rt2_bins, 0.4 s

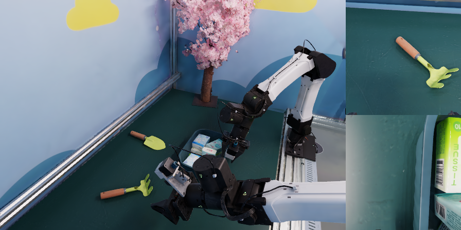R 239 -18 52, 16 37 -92, 98 1 18, 36. L 348 300 148, 89 4 -46, 6 -100 4, 79. Camera 157 611 651, 38 -74 -56, -89 -46 0

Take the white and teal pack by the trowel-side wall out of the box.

0 119 89 178 139 131 107 158 107 50 136 128 168 124 93
